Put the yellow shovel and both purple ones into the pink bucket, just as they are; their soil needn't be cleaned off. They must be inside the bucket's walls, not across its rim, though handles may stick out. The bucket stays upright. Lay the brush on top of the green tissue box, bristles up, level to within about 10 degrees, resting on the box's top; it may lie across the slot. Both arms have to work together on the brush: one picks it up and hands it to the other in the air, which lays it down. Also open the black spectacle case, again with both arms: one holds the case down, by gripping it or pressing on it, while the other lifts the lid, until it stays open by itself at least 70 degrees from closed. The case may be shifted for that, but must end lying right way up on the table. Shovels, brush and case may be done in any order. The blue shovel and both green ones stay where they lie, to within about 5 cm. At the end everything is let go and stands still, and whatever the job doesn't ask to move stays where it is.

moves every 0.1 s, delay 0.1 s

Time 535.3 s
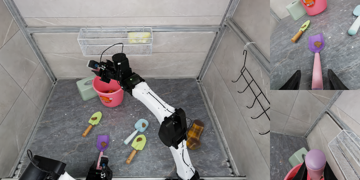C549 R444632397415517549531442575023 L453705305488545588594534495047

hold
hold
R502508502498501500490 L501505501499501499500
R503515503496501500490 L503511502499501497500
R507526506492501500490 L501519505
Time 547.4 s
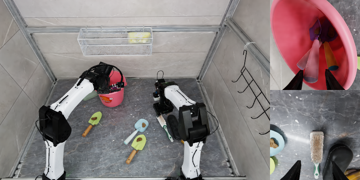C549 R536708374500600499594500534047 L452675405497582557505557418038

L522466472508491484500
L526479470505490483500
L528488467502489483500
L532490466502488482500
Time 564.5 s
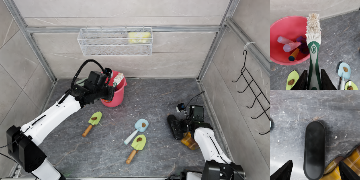C549 R559704356486584553597500526077 L463661384529570566593495465022

R498500501 L468488496499502501490
L467486495
L468486495500503500490
L462484496500503500490
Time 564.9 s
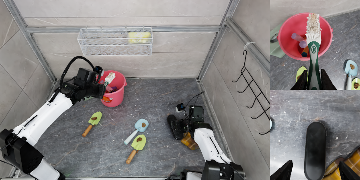C549 R558704357485583554596500527077 L451660385526572564594495467022

L470484496
L471483496502503499490
L471483497502504499490
L464482498502504499490
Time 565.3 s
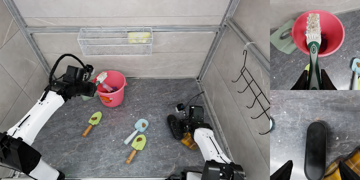C549 R558704357485583554596500527077 L439660387524574563595495469022

L471483498503503499490
L474484499503504499490
L474486501503506499490
L468486504503506499490
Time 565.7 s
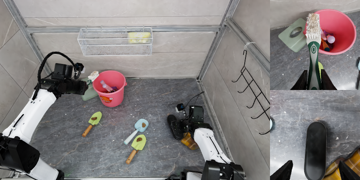C549 R558704357485583554596500527077 L428658388523574563596495471022

L462491511503506499490
L466498515502508500490
L471506518501510499490
L476511521501512499490
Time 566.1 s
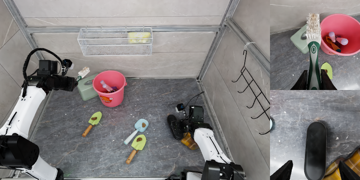C549 R558704357485583554596500527077 L412656394523573564596495471022

L478511524502514499490
L481510527504515498490
L491505518504513498490
L496508520505514498490
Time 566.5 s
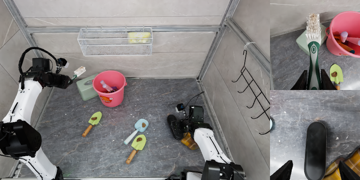C549 R558704357485583554596500527077 L402662402528574562594494465022

L499509525507516498490
L496512534509517497490
L496511526507514498490
L500513525508514498490
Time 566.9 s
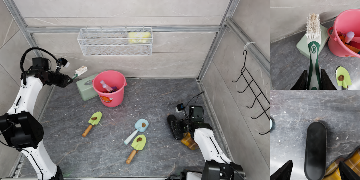C549 R558704357485583554596500527077 L400669410535572560589494455022

L507512527510516497490
L510514533512519497490
L508512526509515497490
L510516523508515497490
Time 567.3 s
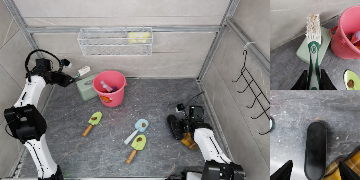C549 R558704357485583554596500527077 L401676419543569559583495445023

L513516521508515497490
L515514523510516496490
L514512518508513496490
L515512513506512496490
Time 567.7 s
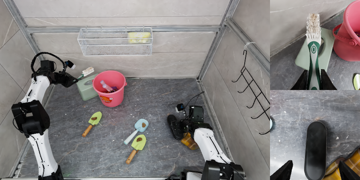C549 R558704357485583554596500527077 L402684425549566557577496437022

L515507510506511497490
L515504510507510497490
L516505508506510497490
L516505507505509496490
